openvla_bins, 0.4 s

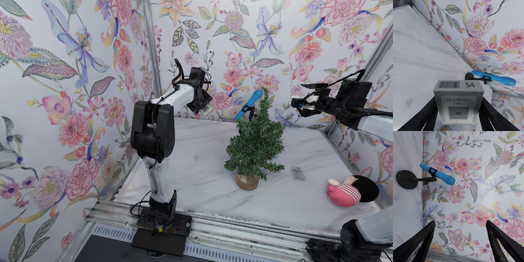R 449 -150 697, -29 -45 85, 2 -89 -46, 88. L 29 -129 809, 24 7 97, 73 -67 -13, 63. Camera 653, 0 -80 -59

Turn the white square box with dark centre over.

99 116 131 134 96 108 240 164 113 126 143 147 102 60
